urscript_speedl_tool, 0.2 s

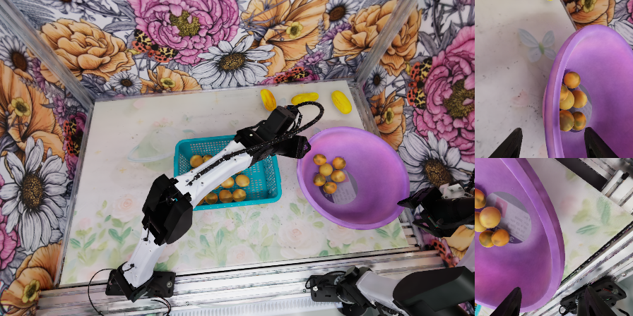R 453 648 138, -19 96 18, 58 26 -77, 59. L 188 675 353, 71 65 26, 68 -57 -46, 58. Camera 822, -1 91 42, 100 1 0

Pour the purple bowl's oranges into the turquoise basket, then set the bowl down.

speedl(in_tool([0.000, 0.015, 0.100, 0.00, 0.02, 0.00]), a=5) # right
rq_move(90) # right
speedl(in_tool([0.009, -0.004, 0.074, -0.01, 0.02, 0.01]), a=5) # left
rq_move(100) # left
